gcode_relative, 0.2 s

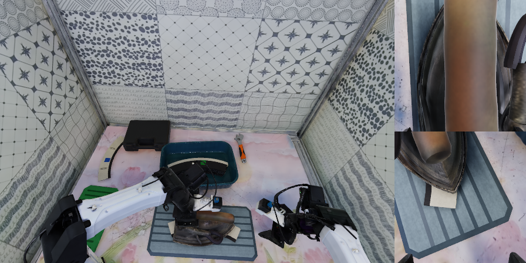R 186 -227 122, 22 57 -79, 93 -37 -1, 78. L 211 16 118, 1 -33 -94, -100 0 -1, 75. Camera -55 14 820, 69 1 -72, 4 -100 2

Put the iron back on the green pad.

T1 G91 G1 X0.0 Y0.0 Z0.0 A0.0 B0.0 C0.0 S78.3
T2 G91 G1 X0.0 Y4.3 Z-0.5 A3.8 B-0.1 C0.1 S74.7
